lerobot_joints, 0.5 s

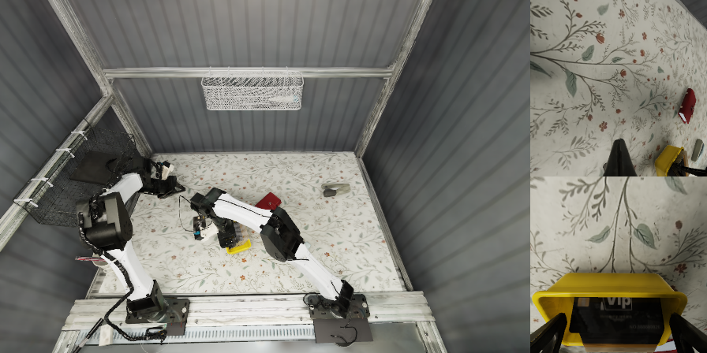R joints 58 142 130 -83 6 -49, 256 78 57, 3 -11 -99, 96 30 -1, 94. L joints 12 114 83 -39 39 -2, 450 296 99, 39 -56 -73, -2 -80 60, 0. Camera -124 -59 886, 63 -1 -78, -2 -100 -1
{"right_j1.pos": 57.7, "right_j2.pos": 141.8, "right_j3.pos": 130.4, "right_j4.pos": -82.6, "right_j5.pos": 5.6, "right_j6.pos": -48.9, "right_grip.pos": 98, "left_j1.pos": 12.3, "left_j2.pos": 113.7, "left_j3.pos": 82.7, "left_j4.pos": -39.0, "left_j5.pos": 38.8, "left_j6.pos": -1.7, "left_grip.pos": 0}

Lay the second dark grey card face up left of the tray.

{"right_j1.pos": 57.7, "right_j2.pos": 142.5, "right_j3.pos": 131.0, "right_j4.pos": -82.8, "right_j5.pos": 5.6, "right_j6.pos": -48.6, "right_grip.pos": 97, "left_j1.pos": 12.3, "left_j2.pos": 113.7, "left_j3.pos": 82.7, "left_j4.pos": -39.0, "left_j5.pos": 38.8, "left_j6.pos": -1.7, "left_grip.pos": 0}
